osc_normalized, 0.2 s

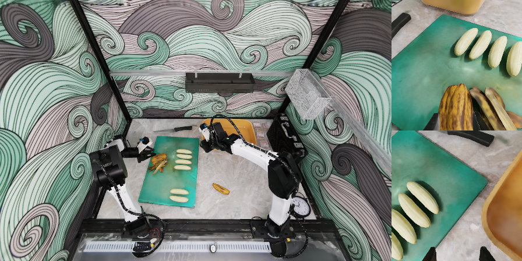R 405 11 143, 50 44 -75, 59 -81 -8, 39. L 380 312 91, 33 -79 -51, -92 -39 1, 30. Camera -134 62 892, 65 0 -76, 0 -100 0

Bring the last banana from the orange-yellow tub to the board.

[0.156, -0.083, -0.002, -0.017, 0.015, -0.150, 0.14, 0.000, 0.000, 0.000, 0.000, 0.000, 0.000, 0.35]
